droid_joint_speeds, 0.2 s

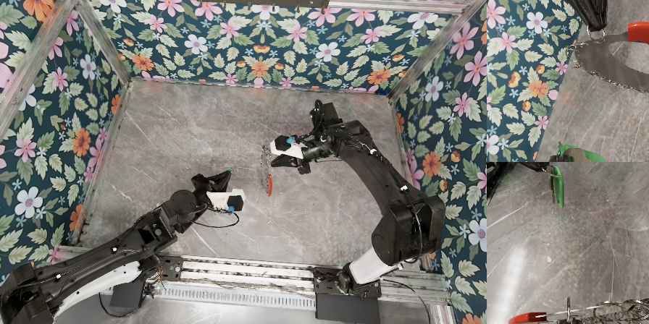R joints 19 102 84 -59 -53 -74, 304 -61 200, -15 80 -58, 98 17 -2, 1. L joints -49 53 24 15 -15 55, 250 79 217, 80 -55 -25, -47 -31 -83, 2. Camera -2 16 884, 41 2 -91, 7 -100 0

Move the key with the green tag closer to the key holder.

[0.00, 0.00, 0.00, 0.00, 0.00, 0.00, 1.00, 0.55, -0.39, 0.06, -0.90, 1.02, 0.36, 1.00]
